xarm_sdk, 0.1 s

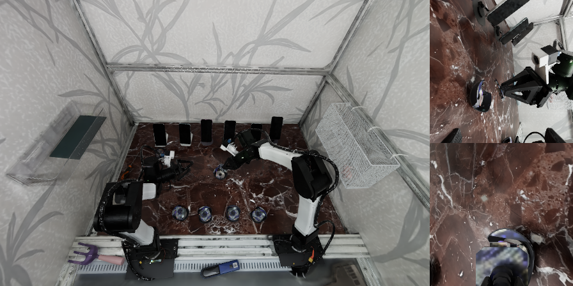R 350 -20 78, 2 68 -74, 67 -55 -49, 19. L 326 164 120, 48 -85 -22, -8 -29 95, 72. Camera -122 76 854, 63 -5 -78, -4 -100 3
right.set_servo_cartesian([349.6, -20.0, 78.1, -146.5, -28.0, 33.3])
right.set_gripper_position(168)
left.set_servo_cartesian([326.1, 164.0, 119.9, 102.7, -11.9, 26.9])
left.set_gripper_position(651)

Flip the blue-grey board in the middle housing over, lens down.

right.set_servo_cartesian([343.4, -20.2, 108.6, -129.5, -28.0, 21.3])
right.set_gripper_position(46)
left.set_servo_cartesian([326.1, 163.9, 120.0, 102.7, -11.9, 26.9])
left.set_gripper_position(648)
